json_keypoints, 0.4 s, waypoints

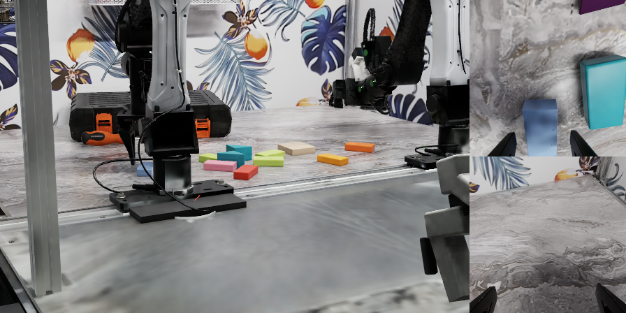R 396 -333 67, 90 -13 -42, -18 -98 -10, 91. L 212 269 30, 2 -1 -100, -45 -89 0, 50. Camera -1104 759 360, 87 -45 -23, -46 -89 0
{"right": {"points": [288.3, -318.1, 116.9, 406.3, -278.9, 71.9, 386.1, -387.6, 61.3]}, "left": {"points": [210.4, 270.0, 149.7, 196.4, 237.6, 29.7, 228.1, 300.5, 29.7]}}

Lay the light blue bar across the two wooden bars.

{"right": {"points": [288.3, -318.1, 117.0, 406.3, -278.9, 72.0, 386.1, -387.7, 61.5]}, "left": {"points": [211.2, 270.5, 139.4, 195.5, 239.8, 19.3, 227.4, 301.9, 19.6]}}
